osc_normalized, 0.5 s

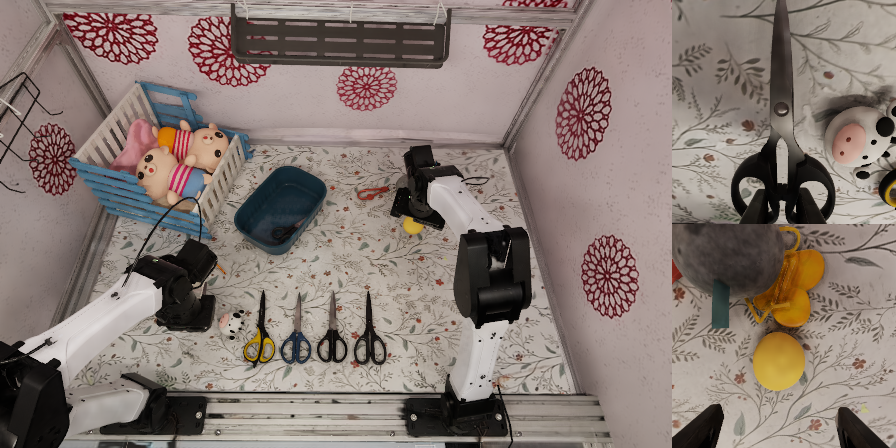R 444 -259 86, 30 -11 -95, -34 -94 0, 79. L 175 240 66, 2 3 -100, -1 -100 -3, 17. Camera -107 -39 918, 53 -2 -85, 0 -100 2

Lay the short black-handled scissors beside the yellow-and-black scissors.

[0.000, 0.000, 0.000, 0.000, 0.000, 0.000, -0.69, -0.111, 0.040, -0.149, 0.000, 0.002, 0.002, 1.00]
